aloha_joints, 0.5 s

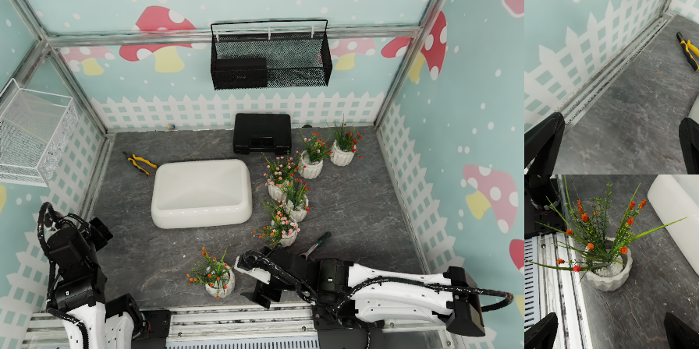R joints 74 51 33 -22 2 -1, 86 -30 152, 24 72 -65, 96 -29 3, 92. L joints 21 25 29 -30 -13 -8, 207 428 206, 72 53 -45, 61 -80 3, 91. Camera -133 -45 957, 56 -3 -83, -4 -100 1
[0.370, 0.441, 0.512, -0.517, -0.220, -0.135, 0.99, 1.287, 0.882, 0.575, -0.385, 0.033, -0.023, 1.00]

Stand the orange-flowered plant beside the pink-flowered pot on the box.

[0.496, 0.433, 0.532, -0.446, -0.076, -0.017, 1.00, 1.299, 0.864, 0.557, -0.357, 0.023, -0.006, 1.00]
